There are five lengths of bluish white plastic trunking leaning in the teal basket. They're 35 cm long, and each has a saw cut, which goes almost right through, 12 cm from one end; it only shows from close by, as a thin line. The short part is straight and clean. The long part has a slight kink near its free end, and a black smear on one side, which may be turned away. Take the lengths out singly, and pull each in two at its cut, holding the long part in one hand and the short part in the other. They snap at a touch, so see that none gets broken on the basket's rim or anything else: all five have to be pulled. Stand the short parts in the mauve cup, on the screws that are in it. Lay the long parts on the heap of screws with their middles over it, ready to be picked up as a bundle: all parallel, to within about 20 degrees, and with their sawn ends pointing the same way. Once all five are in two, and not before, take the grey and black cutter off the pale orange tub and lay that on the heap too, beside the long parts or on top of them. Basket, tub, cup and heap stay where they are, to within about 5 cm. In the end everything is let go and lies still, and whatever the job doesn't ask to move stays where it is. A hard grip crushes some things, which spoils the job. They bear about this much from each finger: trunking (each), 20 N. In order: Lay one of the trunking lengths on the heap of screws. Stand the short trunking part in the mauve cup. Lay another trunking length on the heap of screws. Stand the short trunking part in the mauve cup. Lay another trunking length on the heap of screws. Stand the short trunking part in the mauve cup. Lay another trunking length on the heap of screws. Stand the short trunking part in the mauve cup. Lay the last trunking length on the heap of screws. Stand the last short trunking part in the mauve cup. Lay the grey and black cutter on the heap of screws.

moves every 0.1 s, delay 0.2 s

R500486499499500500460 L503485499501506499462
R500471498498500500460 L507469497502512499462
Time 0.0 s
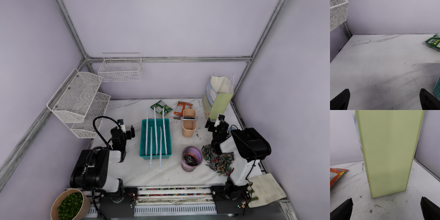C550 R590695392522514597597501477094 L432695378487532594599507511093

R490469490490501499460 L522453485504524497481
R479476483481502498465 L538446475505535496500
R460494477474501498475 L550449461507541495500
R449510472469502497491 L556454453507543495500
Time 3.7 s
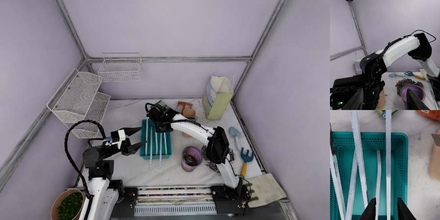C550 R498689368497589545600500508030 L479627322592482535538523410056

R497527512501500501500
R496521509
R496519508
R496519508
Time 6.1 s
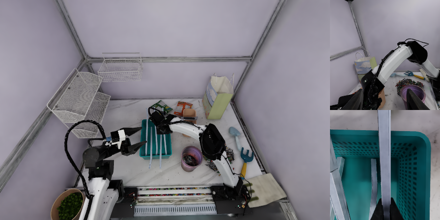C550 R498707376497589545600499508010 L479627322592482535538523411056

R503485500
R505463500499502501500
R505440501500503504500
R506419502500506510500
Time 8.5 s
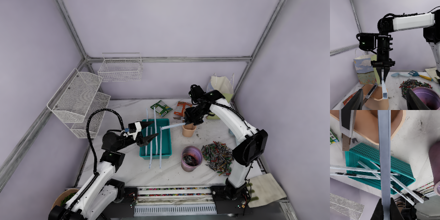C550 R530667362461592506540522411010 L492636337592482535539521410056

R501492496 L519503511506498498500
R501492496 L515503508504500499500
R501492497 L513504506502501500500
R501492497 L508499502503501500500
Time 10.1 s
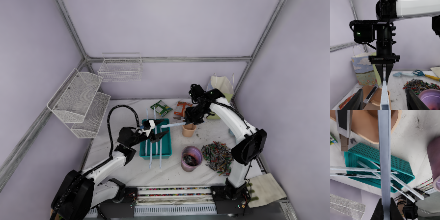C550 R530666361461592504538520410010 L503643344592482535539523411056

hold
hold
hold
hold
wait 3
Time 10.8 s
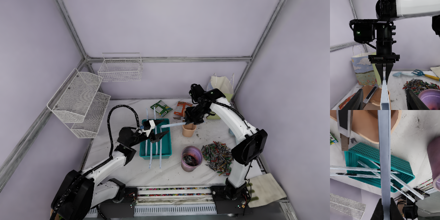C550 R530666361461592504538520410010 L503643344592483535539523411056

hold
hold
hold
L499499500500500499460
L499499500500500499460
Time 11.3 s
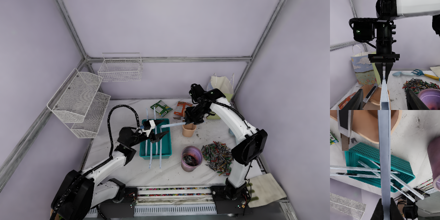C550 R530666361461592504538520410010 L503644344592483535539522410056

L499499500500500500471
L499499500500500500491
hold
hold
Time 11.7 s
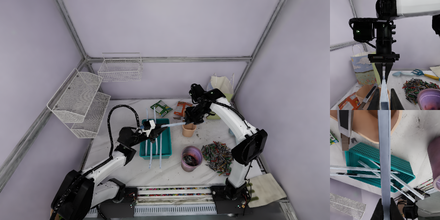C550 R530665361461592504538520410010 L503644344592483535538522410010

hold
hold
hold
hold
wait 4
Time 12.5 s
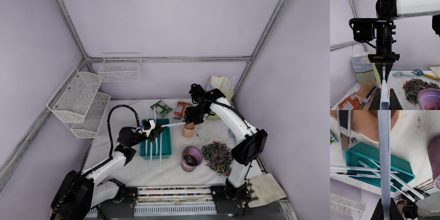C550 R530665361461592504538520410010 L503644344592483535538522410009

R502502501 L498498498
R504503503 L496497496
R508505505 L490495492499501500500
R513508508 L485494489
R516511509502492498500 L489496488495501503500
R514511504504482497500 L496504490490500505500
R518514496509467496500 L518528495476496515500
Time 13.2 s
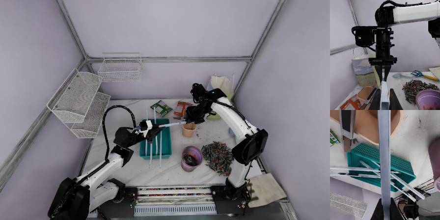C550 R532666363460591505537521410010 L500639341592481534538524411009

R526519489511457495500 L535547500465491524500
R537525478512452495500 L552552497462490531500
R544523470513450496500 L556555496463488536500
R547520464514450497500 L557555493468490541500
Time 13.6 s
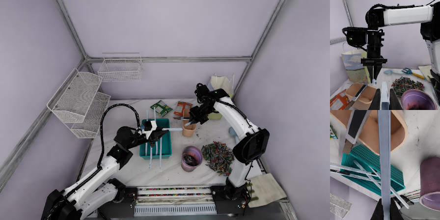C550 R539670363462592503560527425010 L507638334595495532532513406009

R548518463514450498500 L554554489472493545500
R549521462513450497500 L542549486478496546500
R550523462512451496500 L531545484482500547500
R551525461512451496500 L512542486486503547500
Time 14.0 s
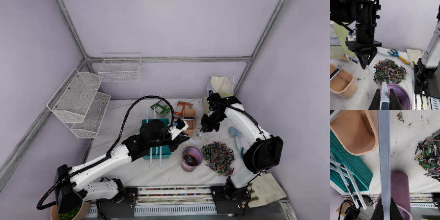C550 R556676353465594498586531460010 L531645327590536526529496404009

R552525461512450495500 L497541488489506547500
R553524460511449495500 L489536493493506541500
R552524461511448495500 L487530496496506534500
R549525462510448495500 L494522499499505523500
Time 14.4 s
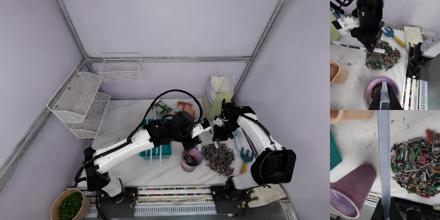C550 R573683341470595497595530503010 L542647324572568515526494404009

R546527464509448495500 L503514503501503514500
R540528471510449495500 L503514503501502509500
R536530477510451495500 L502516503501501507500
R526533485511453495500 L499518502501500507500
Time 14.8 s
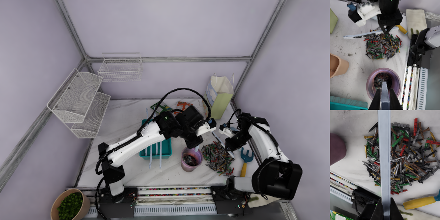C550 R590690330477597497587522545010 L543647324561578511523496403009

R519536491511454495500 L500517502501500507500
R510537498510457496500 L500517503501500506500
R505537502510461496500 L501516503501500506500
R501533502508465497500 L501514503500500505500
